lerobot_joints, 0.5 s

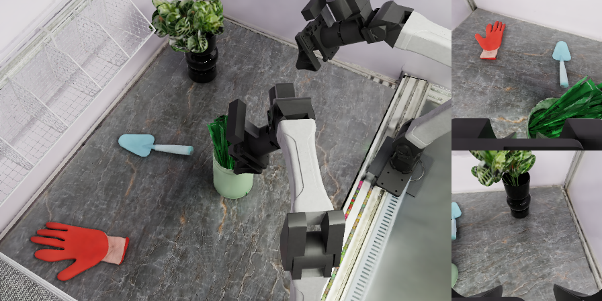R joints 1 72 73 -43 0 1, 335 -298 229, 74 1 -67, 1 -100 -1, 73. L joints -52 118 117 -82 -46 -77, 321 39 180, 61 37 -70, 48 -88 -4, 29. Camera 73 480 1094, 28 -43 -86, -83 -56 1
{"right_j1.pos": 0.9, "right_j2.pos": 72.4, "right_j3.pos": 72.9, "right_j4.pos": -42.9, "right_j5.pos": 0.3, "right_j6.pos": 0.7, "right_grip.pos": 98, "left_j1.pos": -52.2, "left_j2.pos": 117.9, "left_j3.pos": 116.7, "left_j4.pos": -82.1, "left_j5.pos": -45.6, "left_j6.pos": -77.1, "left_grip.pos": 39}

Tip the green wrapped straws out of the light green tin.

{"right_j1.pos": 0.9, "right_j2.pos": 72.4, "right_j3.pos": 72.9, "right_j4.pos": -42.9, "right_j5.pos": 0.3, "right_j6.pos": 0.7, "right_grip.pos": 98, "left_j1.pos": -49.4, "left_j2.pos": 117.1, "left_j3.pos": 106.1, "left_j4.pos": -69.9, "left_j5.pos": -45.8, "left_j6.pos": -75.3, "left_grip.pos": 41}
